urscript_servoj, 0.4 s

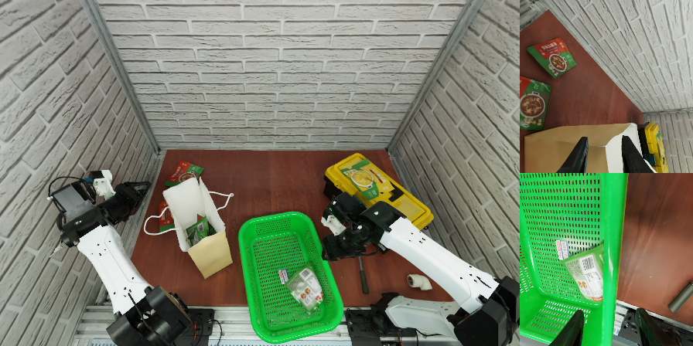R joints 36 70 61 -73 -10 21, 158 -156 149, 0 24 -97, 25 -94 -23, 46. L joints 46 65 67 -47 56 -21, 292 397 301, 86 -30 -41, 18 -58 80, 30. Camera -121 59 883, 63 1 -78, 1 -100 0
servoj([0.6229, 1.2171, 1.0611, -1.2820, -0.1787, 0.3704]) # right
rq_move(123) # right
servoj([0.7976, 1.1387, 1.1638, -0.8233, 0.9758, -0.3630]) # left
rq_move(170) # left

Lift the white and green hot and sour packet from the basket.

servoj([0.5566, 1.1295, 1.1151, -1.3645, -0.1878, 0.0705]) # right
servoj([0.7343, 1.1526, 1.3866, -1.1631, 0.9617, -0.0506]) # left
